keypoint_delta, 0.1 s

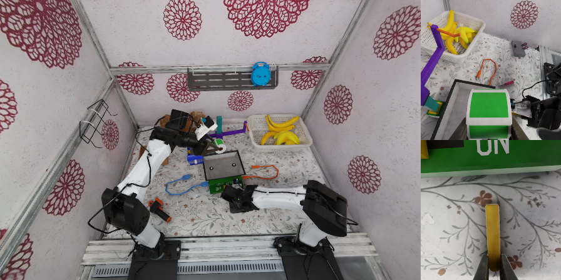R 120 864 301, -3 97 26, 99 0 11, 11. L 5 568 449, 85 50 16, 28 -17 -95, 40. Camera 881, -1 77 64, 100 2 0

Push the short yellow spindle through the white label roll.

R504471502505499499483500497 L500500500489507537511493463
